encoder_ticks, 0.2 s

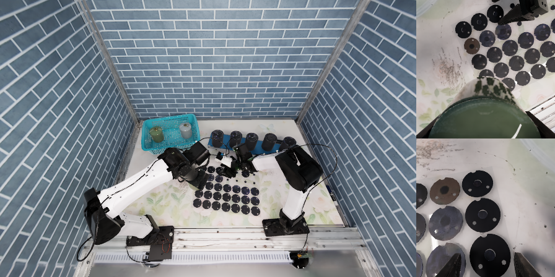R joints 28 104 46 5 -29 -31, 308 -46 27, 22 67 -71, 93 -35 -4, 54. L joints -53 77 74 -69 -5 -17, 182 92 202, 25 -17 -95, -58 -81 -1, 78. Camera -154 53 883, 63 -3 -78, -6 -100 -1
2363,3229,2567,2104,1722,1698,54,1445,2920,2890,1258,1987,1859,78

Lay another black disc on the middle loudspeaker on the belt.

2370,3236,2567,2138,1734,1703,54,1445,2920,2890,1258,1987,1859,66
